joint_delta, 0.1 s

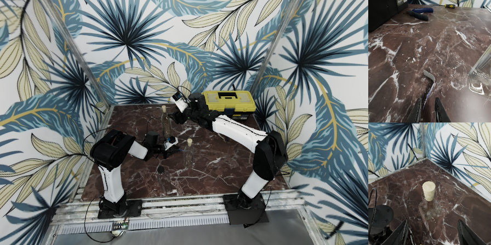R joints 35 96 79 -8 -14 -7, 397 29 270, 56 71 -42, 79 -62 -1, 63. L joints -26 113 38 38 47 29, 301 19 34, 16 -90 -41, -98 -18 1, 18. Camera -118 2 813, 63 -3 -78, -5 -100 0

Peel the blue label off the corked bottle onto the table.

R500491499496496497501 L515449498442512510539
